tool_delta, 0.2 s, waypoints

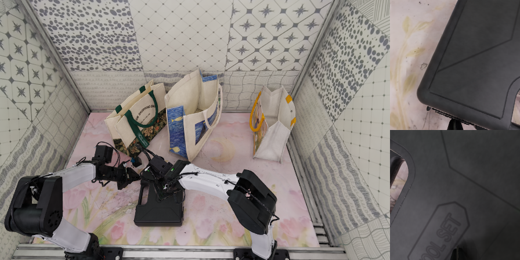R -127 805 337, -29 94 16, 84 17 51, 0. L -259 838 412, 65 73 22, 34 -2 -94, 0. Camera 885, -1 77 63, 100 1 0

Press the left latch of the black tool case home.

R486508520497495500500 L510499504502502501500
